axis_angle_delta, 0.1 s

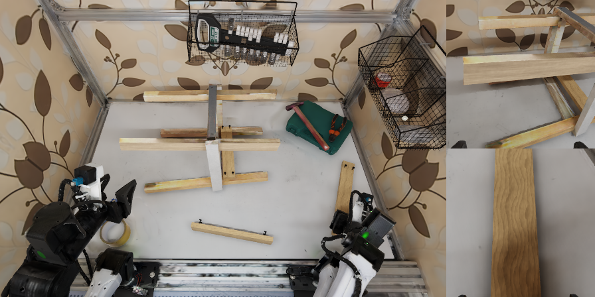R 171 -405 58, 63 -24 -74, -38 -93 -1, 64. L 169 260 315, 93 -25 -28, -24 -97 7, 67. Camera -98 -1 873, 55 1 -83, 2 -100 0

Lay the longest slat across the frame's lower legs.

right position: 0.6 -0.2 0.3; rotation: -0.54 -0.78 0.31 3.0; gripper: 6.5
left position: 0.0 0.0 0.0; rotation: -0.06 0.96 -0.27 0.1; gripper: 6.8
